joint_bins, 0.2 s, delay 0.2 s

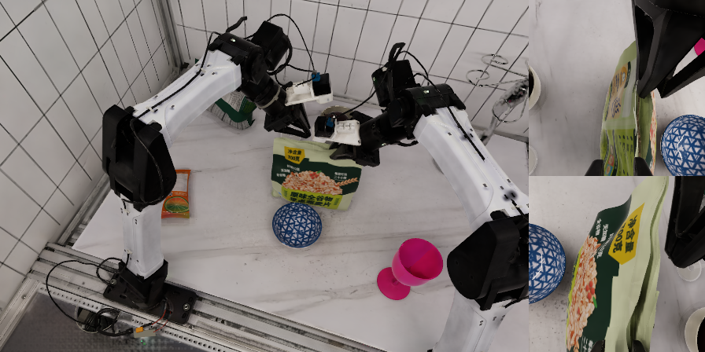R joints 29 115 114 -67 -27 -74, 363 -11 211, 6 57 -82, 94 25 24, 17. L joints -19 110 109 -66 38 51, 383 67 237, 10 -68 -72, -98 -19 5, 20. Camera -120 6 808, 53 16 -84, 30 -95 1

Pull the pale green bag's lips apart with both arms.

128 129 129 127 127 128 44 128 127 126 130 129 127 53
